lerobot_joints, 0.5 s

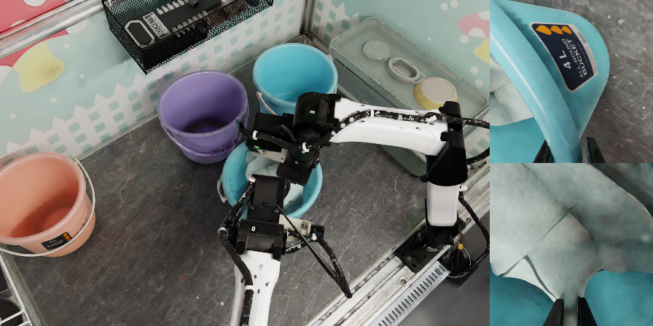R joints 41 110 109 -87 10 12, 294 -86 172, 14 -11 -98, 47 -87 16, 9. L joints -48 82 70 -48 0 91, 247 43 170, 36 -37 -86, -58 63 -52, 19. Camera 7 286 962, 41 -32 -86, -62 -79 0
{"right_j1.pos": 41.2, "right_j2.pos": 110.4, "right_j3.pos": 108.7, "right_j4.pos": -87.0, "right_j5.pos": 9.6, "right_j6.pos": 12.5, "right_grip.pos": 9, "left_j1.pos": -47.6, "left_j2.pos": 82.1, "left_j3.pos": 70.5, "left_j4.pos": -47.9, "left_j5.pos": -0.3, "left_j6.pos": 91.0, "left_grip.pos": 21}

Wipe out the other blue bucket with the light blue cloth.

{"right_j1.pos": 40.3, "right_j2.pos": 109.2, "right_j3.pos": 101.1, "right_j4.pos": -79.7, "right_j5.pos": 9.9, "right_j6.pos": 11.3, "right_grip.pos": 0, "left_j1.pos": -47.6, "left_j2.pos": 82.1, "left_j3.pos": 70.5, "left_j4.pos": -47.9, "left_j5.pos": -0.3, "left_j6.pos": 91.0, "left_grip.pos": 6}
